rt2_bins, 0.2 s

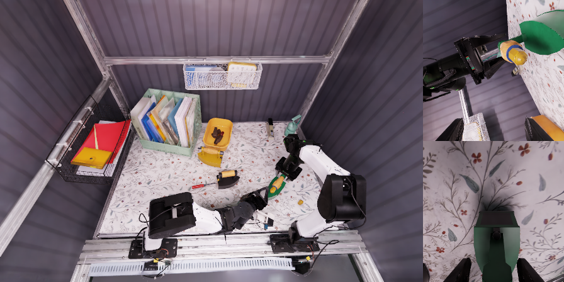R 278 -312 102, 0 1 -100, -72 -69 -1, 42. L 179 -169 158, 69 -71 -12, 19 34 -92, 59. Camera -118 57 883, 63 -2 -78, -4 -100 0

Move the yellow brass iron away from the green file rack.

0 123 129 138 128 133 129 127 158 160 135 150 156 139 80
